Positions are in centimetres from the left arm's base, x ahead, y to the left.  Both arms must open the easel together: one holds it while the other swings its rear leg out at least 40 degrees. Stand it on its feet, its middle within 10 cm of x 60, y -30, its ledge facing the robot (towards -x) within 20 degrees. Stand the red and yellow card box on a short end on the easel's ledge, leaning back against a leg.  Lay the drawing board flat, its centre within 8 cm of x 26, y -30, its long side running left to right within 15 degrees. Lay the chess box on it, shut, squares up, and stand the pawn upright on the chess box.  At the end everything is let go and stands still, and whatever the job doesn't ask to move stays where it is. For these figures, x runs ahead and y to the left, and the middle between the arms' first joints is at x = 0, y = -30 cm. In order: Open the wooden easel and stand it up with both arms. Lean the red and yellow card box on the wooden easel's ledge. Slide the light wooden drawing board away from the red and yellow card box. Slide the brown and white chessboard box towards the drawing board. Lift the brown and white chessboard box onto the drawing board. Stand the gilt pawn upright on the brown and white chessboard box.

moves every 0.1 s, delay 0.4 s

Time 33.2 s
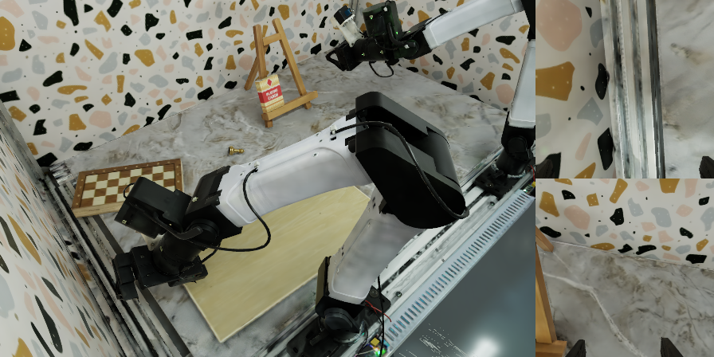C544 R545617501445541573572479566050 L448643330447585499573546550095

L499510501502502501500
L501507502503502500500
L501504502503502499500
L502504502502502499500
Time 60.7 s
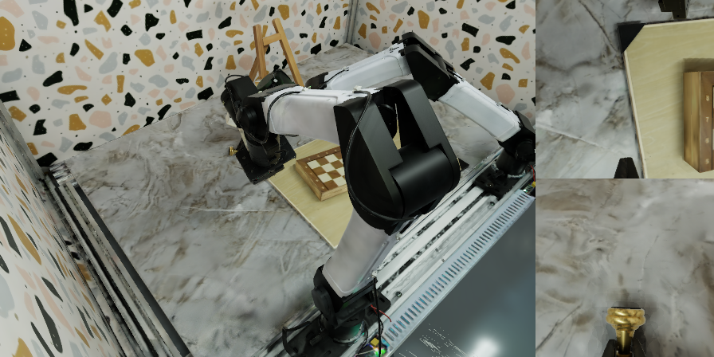C544 R481656437427566484479500598011 L500633396505589545587474541000

R576453484531473491500
R579461484531473490500
R580463487532473489500
R576463489532473489500
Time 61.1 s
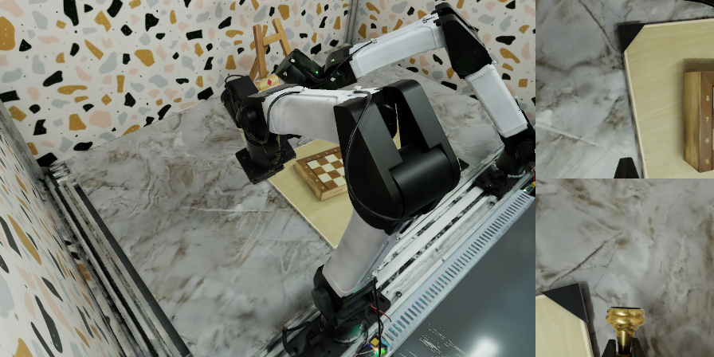C544 R504644435440579488461484591011 L500633396505589545587474541000

R571463491532474489500
R559469492532474488500
R551475494531475487500
R534483496531475486500
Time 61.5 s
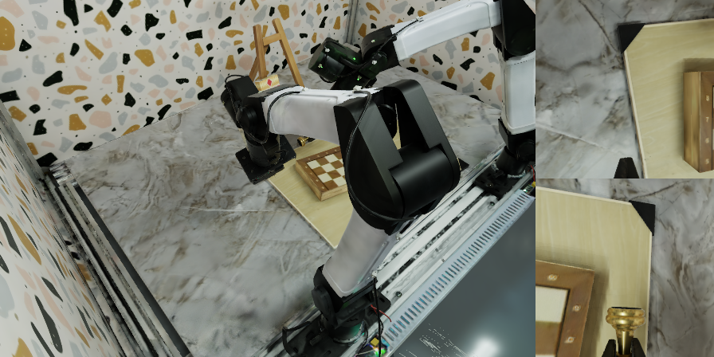C544 R529637429455589498436469570011 L500633396505589545587474541000

R524488498532476486500
R510490499532476486500
R498491500532476487500
R491492500532476487500
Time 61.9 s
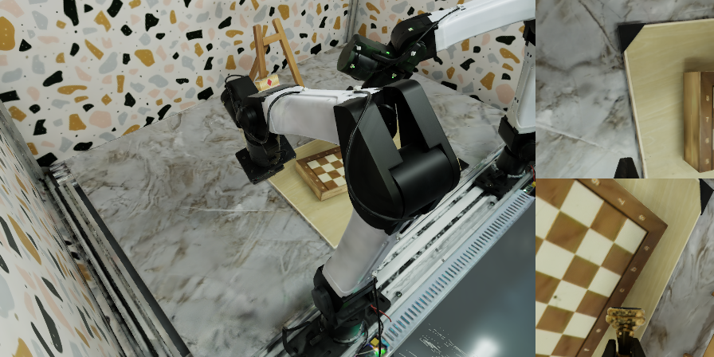C544 R544632424465593514416463540011 L500633396505589545587474541000

R491493501532476486500
R491490500532476486500
R490489500532476486500
R491489501530477488500
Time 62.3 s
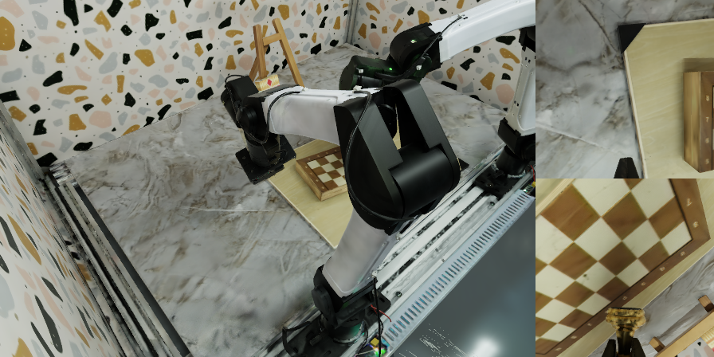C544 R545634421473590534405469506011 L500633396505589545587474541000

R492490501528479488500
R494495503522484492500
R494500504516489495500
R496503504510493498500
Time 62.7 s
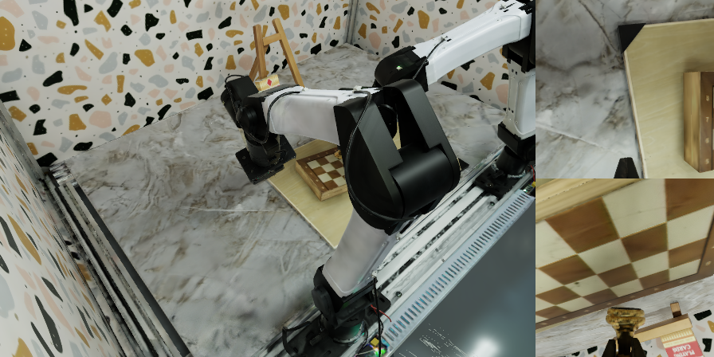C544 R541637419475582552404486476011 L500633396505589545587474541000

R498506504507496499500
R499502503505498500500
R499496501504498501500
R500496501
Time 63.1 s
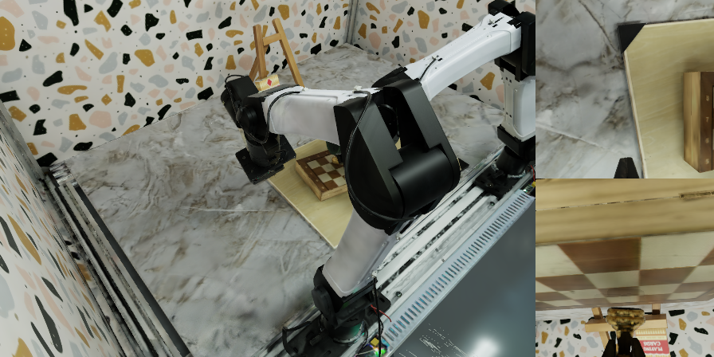C544 R540641419474575561407498463011 L500633396505589545587474541000

R501496500
R502496500
R502497500
R502496500
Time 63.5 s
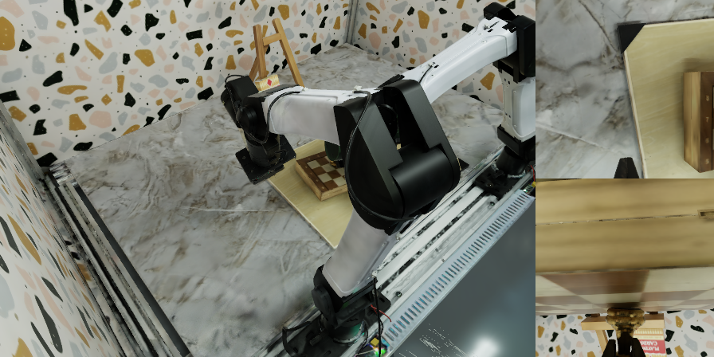C544 R539642419472572564408498462011 L500633396505589545587474541000

R502497500
R502497500
R502497501
R502497501
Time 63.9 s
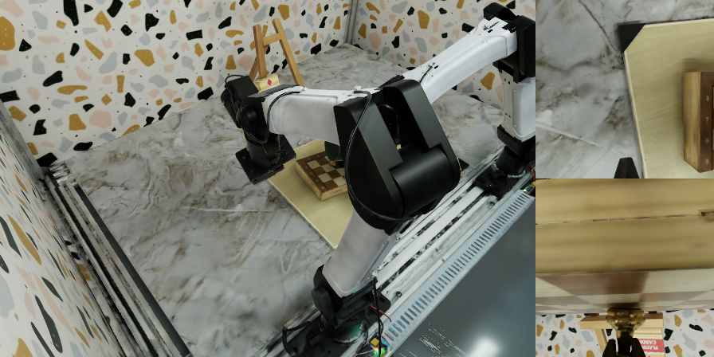C544 R539642419472572564408499461011 L500633396505589545587474541000

R502497501
R502497501
R501497501
R501497501
